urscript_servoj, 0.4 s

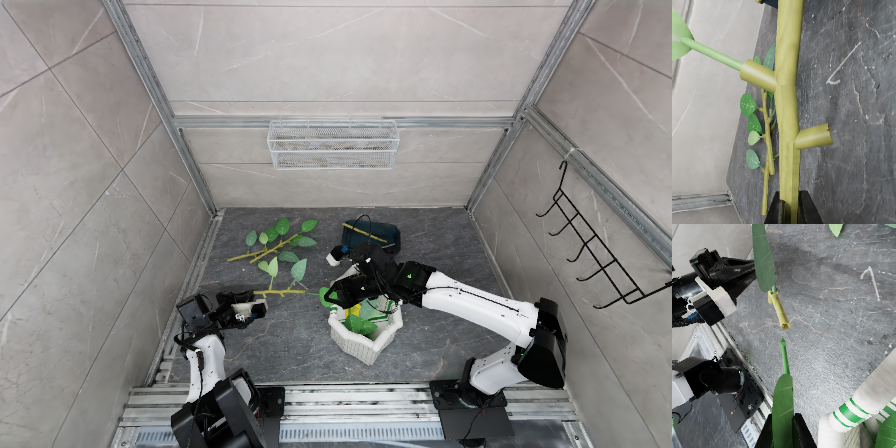R joints 55 87 74 -32 -19 32, 201 74 231, 12 74 -66, 56 -60 -58, 10. L joints 33 56 21 -9 53 103, 269 319 126, 79 -44 -42, -55 -20 -81, 9. Camera -127 77 902, 65 -3 -76, -4 -100 1
servoj([0.9598, 1.5157, 1.2938, -0.5569, -0.3299, 0.5524]) # right
rq_move(228) # right
servoj([0.5697, 0.9772, 0.3603, -0.1657, 0.9224, 1.8000]) # left
rq_move(230) # left

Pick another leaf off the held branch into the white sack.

servoj([0.9751, 1.4578, 1.2870, -0.6152, -0.2889, 0.5872]) # right
rq_move(255) # right
rq_move(255) # left
